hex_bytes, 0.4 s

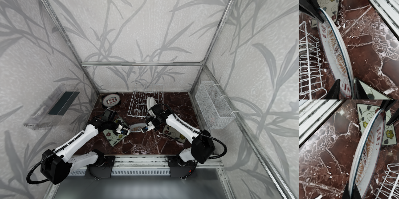R -24 734 322, -61 79 -9, -53 -33 78, 4. L -175 734 312, 70 71 8, -35 43 -83, 23. Camera 905, -1 77 64, 100 1 0

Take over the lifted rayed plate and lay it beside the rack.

8097FA80280380C7E7FFF8078096CF8137EB800AFE
